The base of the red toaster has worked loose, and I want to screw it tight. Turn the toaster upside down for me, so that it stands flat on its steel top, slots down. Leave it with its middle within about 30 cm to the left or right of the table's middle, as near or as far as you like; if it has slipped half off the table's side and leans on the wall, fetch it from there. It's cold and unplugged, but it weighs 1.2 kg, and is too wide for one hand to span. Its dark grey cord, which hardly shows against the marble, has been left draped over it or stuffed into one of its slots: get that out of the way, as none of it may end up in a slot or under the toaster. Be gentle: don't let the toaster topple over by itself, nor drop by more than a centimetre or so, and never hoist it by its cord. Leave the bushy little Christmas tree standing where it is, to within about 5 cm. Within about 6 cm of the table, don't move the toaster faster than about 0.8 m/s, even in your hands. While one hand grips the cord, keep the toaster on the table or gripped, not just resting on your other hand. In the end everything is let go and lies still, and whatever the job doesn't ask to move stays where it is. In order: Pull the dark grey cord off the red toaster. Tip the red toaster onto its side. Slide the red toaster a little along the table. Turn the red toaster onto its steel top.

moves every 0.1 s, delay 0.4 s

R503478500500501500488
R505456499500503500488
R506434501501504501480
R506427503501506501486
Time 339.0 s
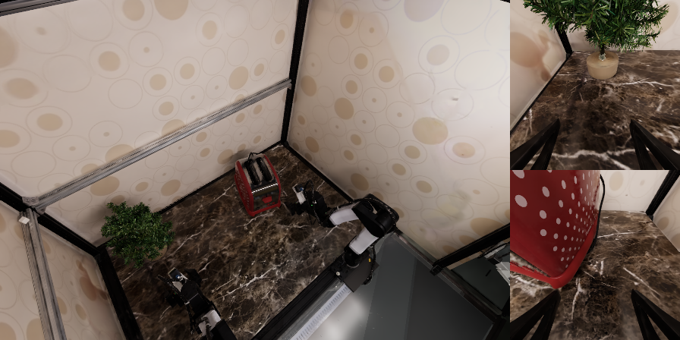C552 R553768411450549571581497559095 L424763313429543556566511574095

R503442501496508498484
R498458498492509496490
R484467498491510495490
R475466500493512496495
R466471507495513497494
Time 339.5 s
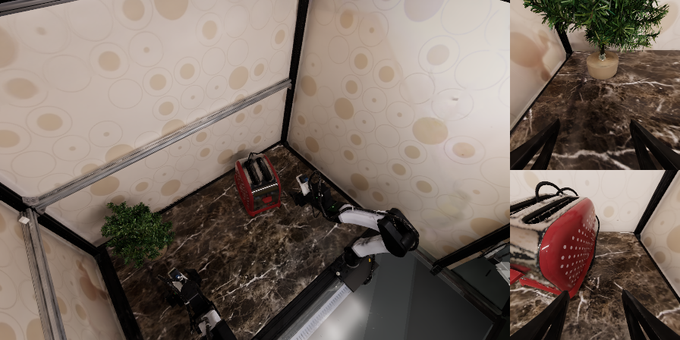C552 R554743413449542575582497557068 L424763313429543556566511574095

R462476512496514498500
R459486519497514498500
R455491523498514499500
R451495526499512499500
R449497527499511500500
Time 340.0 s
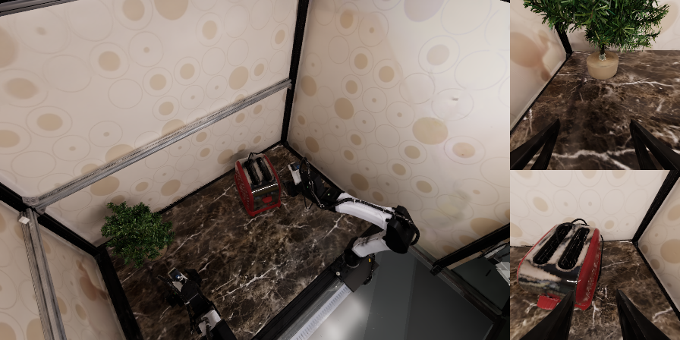C552 R540725413455546576586499551054 L424763313429543556566511574095

R448496527500510501500
R447496527500510501500
R466498518500508500500
R486500508500506499500
R503503501499505498500
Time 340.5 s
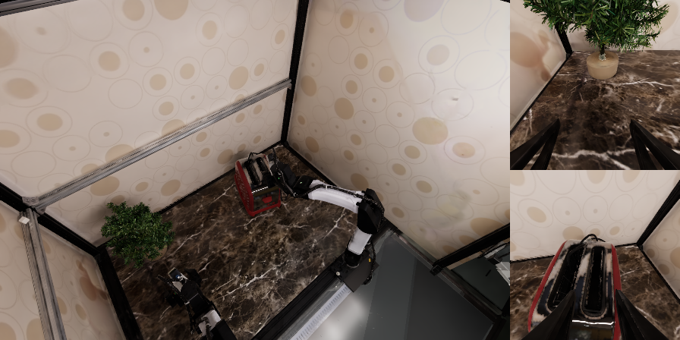C552 R518722422464549579591498543053 L424763313429543556566511574095

R504499501500504500500
R502497502501504501500
R501495502501503501500
R500496502
R499497501
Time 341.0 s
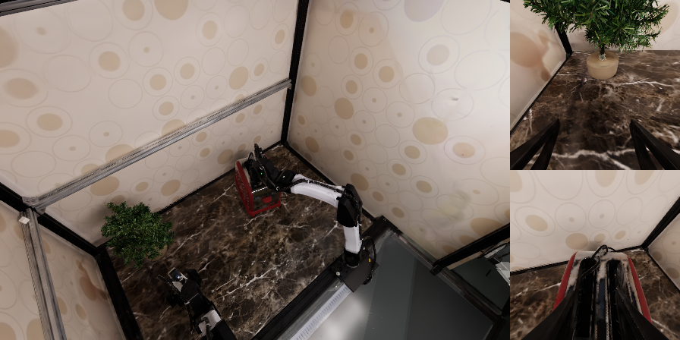C552 R506723428468550580592498538053 L424763313429543556566511574095

hold
R499503499
R499503500
R499503500
R499503500
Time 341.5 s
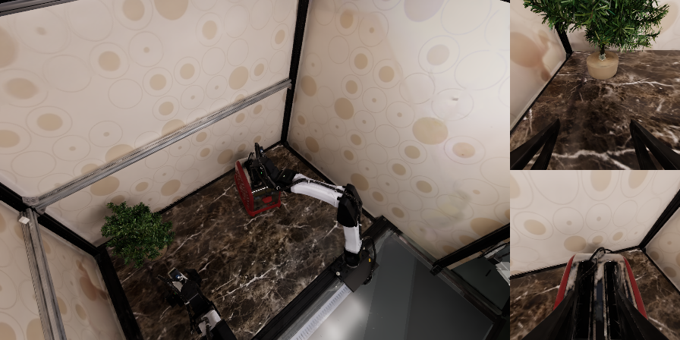C552 R507721428469549582594499535053 L424763313429543556566511574095

hold
hold
hold
hold
R493505515498503499495
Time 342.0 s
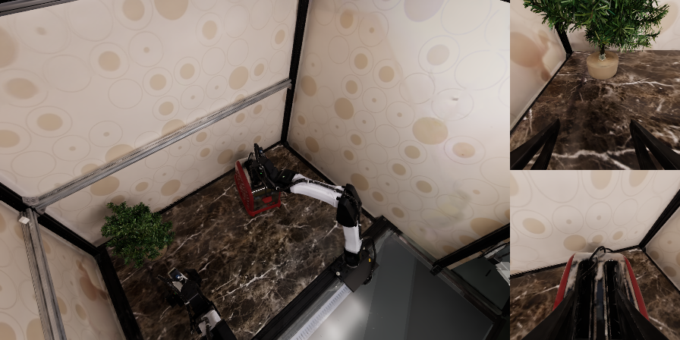C552 R507721428470549582594499535053 L424763313429543556566511574095

R486510530495506498495
R483516540493508498493
R490524540491508496500
R502527532492506495500
R505525524494504496500
R505523517495501497500
R500519517497500499500
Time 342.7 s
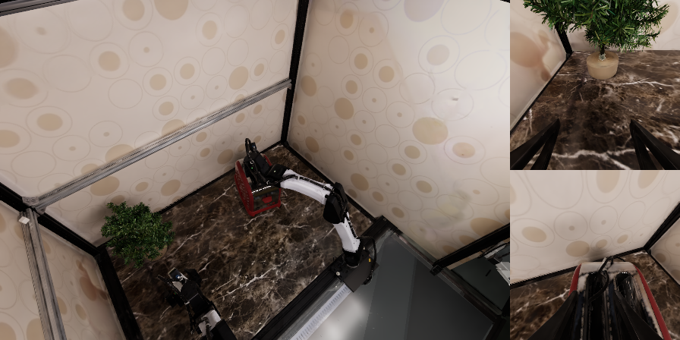C552 R498722436472550582595501532046 L424763313429543556566511574095

R500513513498500500460
R502509509498500500460
R503504506499499500478
R502502504499499500495
R502502503
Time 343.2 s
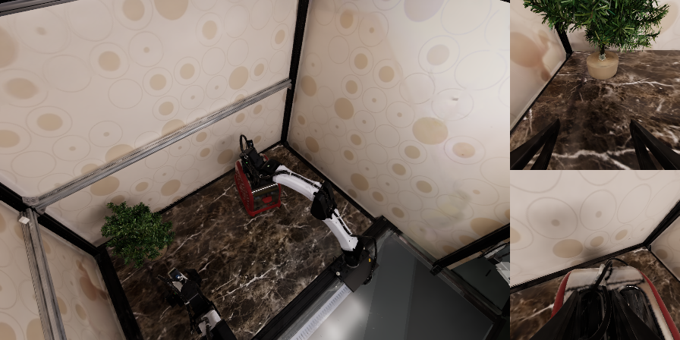C552 R498730445478555581596498527034 L424763313429543556566511574095

R502502504
R502502503
R501502503
R501501502
R501501501
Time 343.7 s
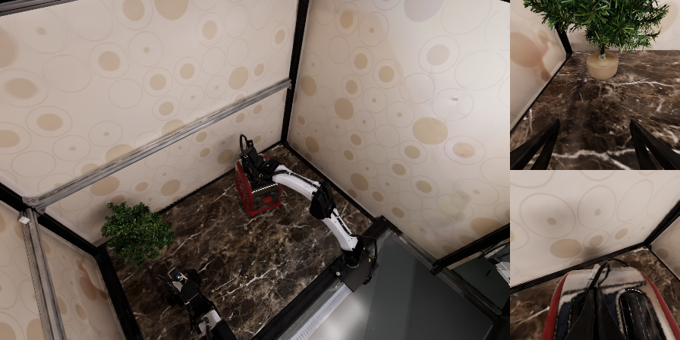C552 R498732446478556580596499527005 L424763313429543556566511574095

hold
hold
R502486500
R503472500502499500496
R506459500504499502496
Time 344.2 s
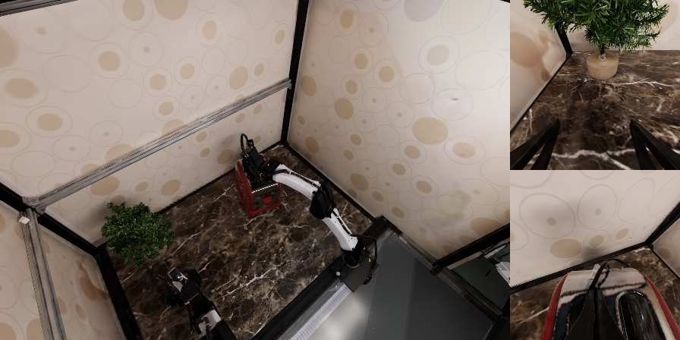C552 R498732446477556580596500528005 L424763313429543556566511574095

R509452499505498503496
R516448500506498503496
R523440503507499504496
R533433506509501504496
R541426509511502505496
R533435505510502505496
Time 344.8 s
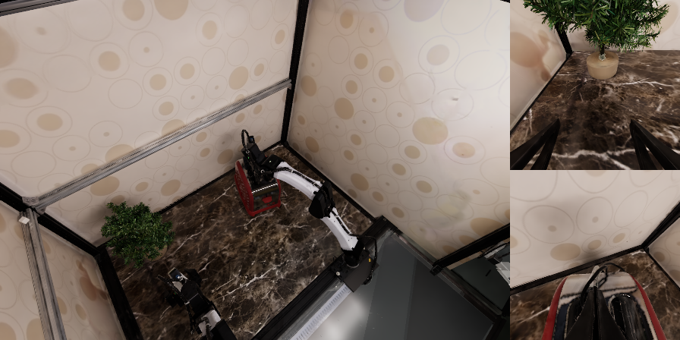C552 R500727448478556580596498528005 L424763313429543556566511574095

R519450500508501505496
R506466496506499505496
R501476496505499504496
R500477495505499504496
R499474494505499505496
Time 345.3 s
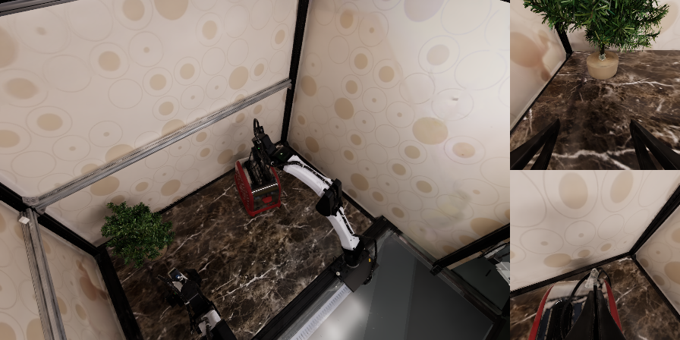C552 R511714452479552583596496527005 L424763313429543556566511574095

R501474495504500505496
R500476496504500505496
R499483497503500503496
R498490498502500502496
R498495499
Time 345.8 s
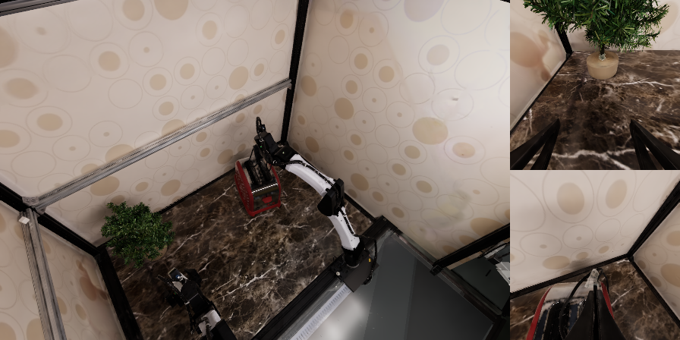C552 R512712452479551583596496527005 L424763313429543556566511574095

R498497500
R499497500
hold
hold
hold
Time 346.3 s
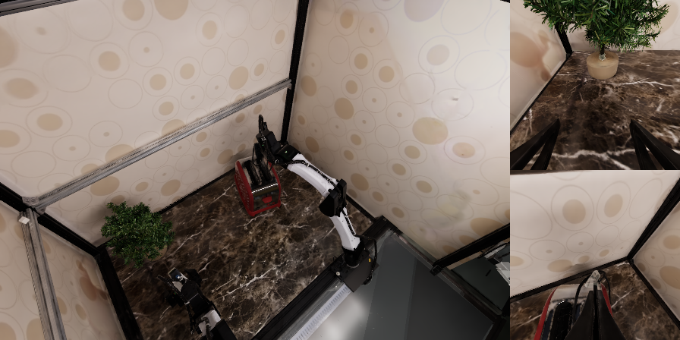C552 R512707451477548584596498527005 L424763313429543556566511574095

hold
R500502501
R500503501
R500503501
R500503501
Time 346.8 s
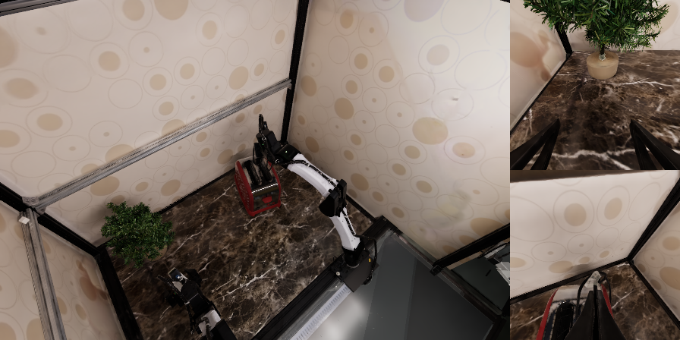C552 R512706451477548585596499527005 L424763313429543556566511574095

R500503501
R500503501
R500503501
R500503501
R520503511
R540503522500502500496
R554505529
R564499535500502501496
R554507535499501501496
R540519532497498500496
R527539531494496499496
R522554531492495498496
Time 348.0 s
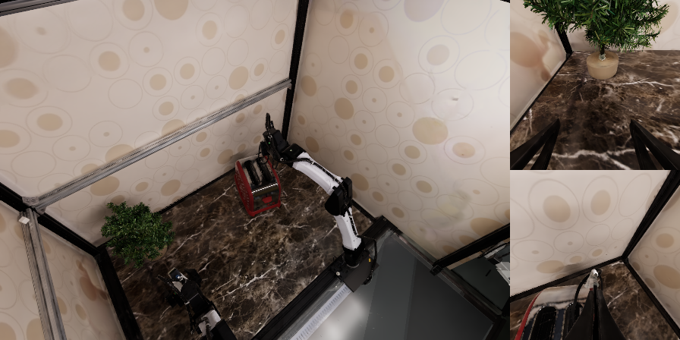C552 R523709457480549585597498524005 L424763313429543556566511574095

R519566533490495498496
R516577534488495497496
R512586528486496496496
R511589521485496496496
R509590514484497496496
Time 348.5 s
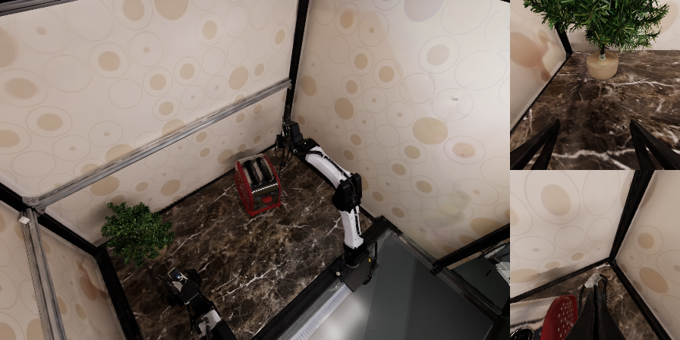C552 R540715471483551584598500520005 L424763313429543556566511574095

R510592511484498496496
R511594508483499496496
R511595506483500496496
R511588502485500497496
R509578500487500498496
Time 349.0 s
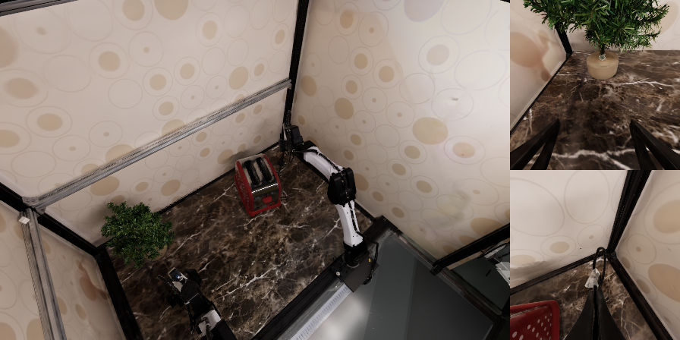C552 R545738482483560578598500521005 L424763313429543556566511574095

R507567497490499499496
R507564495492499499496
R509558492491500499496
R510554490490500498496
R511547489489500497496
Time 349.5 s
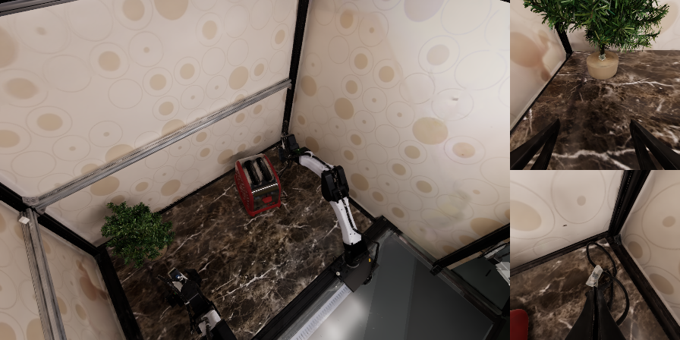C552 R547762486486568572598499520005 L424763313429543556566511574095

R512543488489500497496
R512543488489500497496
R512543488489500497496
R512540489489500497496
R510531491491501497496
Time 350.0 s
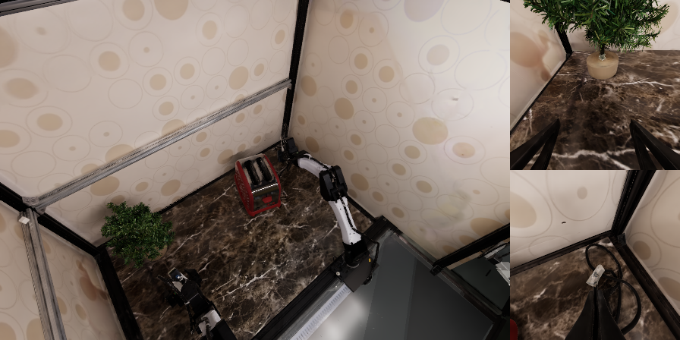C552 R546767487484566573598500521005 L424763313429543556566511574095

R510520492493501497496
R511519492493502497496
R511519492494502496496
R509517493494502496496
R507513494496501497496
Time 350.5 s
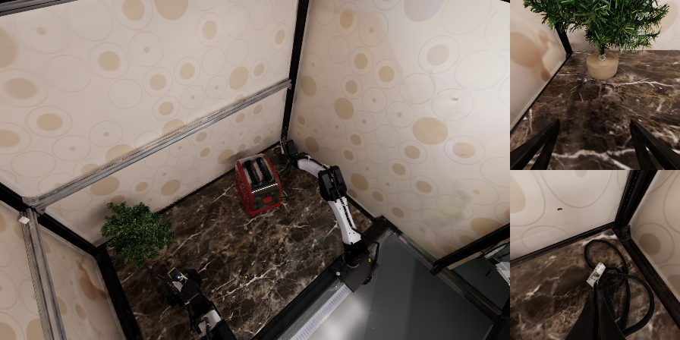C552 R546773486483569570597501523005 L424763313429543556566511574095

R506511495497501497496
R506511494496501497496
R506508495496501497526
R506505495496501497526
R506490491497501498521
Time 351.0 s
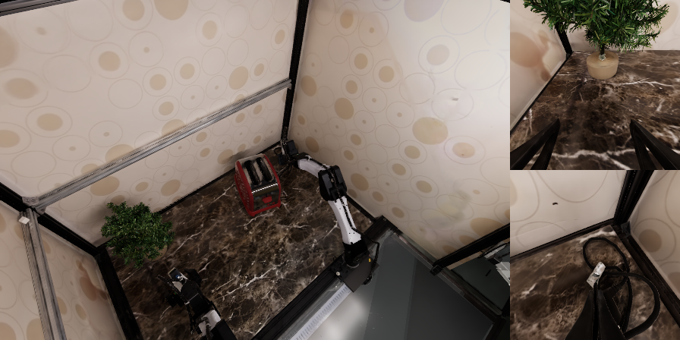C552 R547774486483570569597502522005 L424763313429543556566511574095

R506474487
R507461483498501498505
R506448480
R500432481503500500505
R492416483507499503500
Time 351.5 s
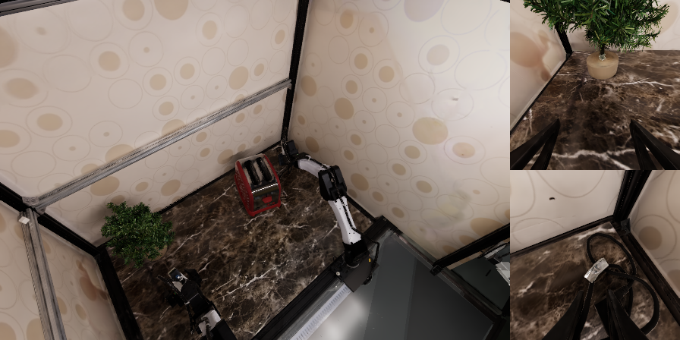C552 R548775485484572567598501522031 L424763313429543556566511574095

R484402481511498505500
R477392479514497507500
R473387475515496508500
R467387471515494508500
R466391468515494508500
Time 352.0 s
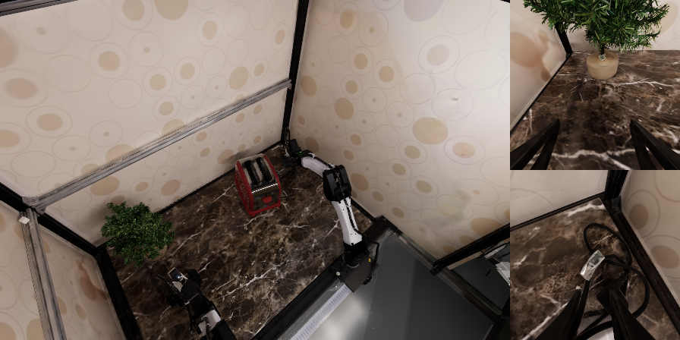C552 R555771474492582557598496520038 L424763313429543556566511574095

R467395467514495508500
R463401464515495508500
R459405462515495509500
R452414455515495510500
R448421453515495511500
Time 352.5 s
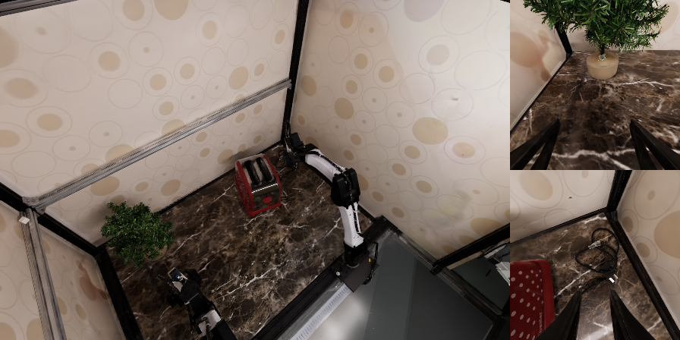C552 R551749462491581558597495522038 L424763313429543556566511574095

R447427451516496511500
R447430451515496512500
R448439453515497512500
R442449450512496514500
R434461449512495515500
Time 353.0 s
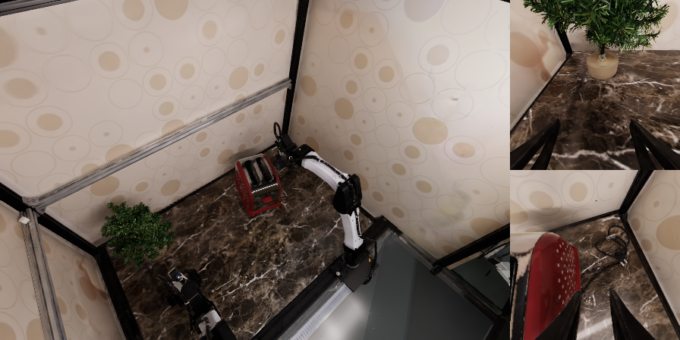C552 R538735445488581558596493529038 L424763313429543556566511574095

R439470455512497515500
R459469476511500514500
R473469492510501514500
R481466502510502514500
R484466504509501513500
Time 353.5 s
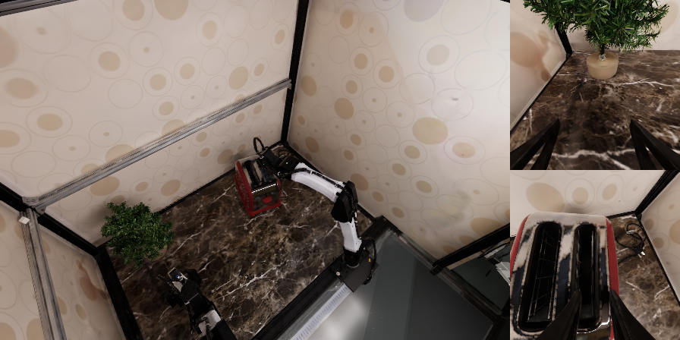C552 R520731424485578561593491534038 L424763313429543556566511574095

R483466504509500513500
R483466503509499513500
R484467503508499512500
R487470503507500510500
R491472501506499509500
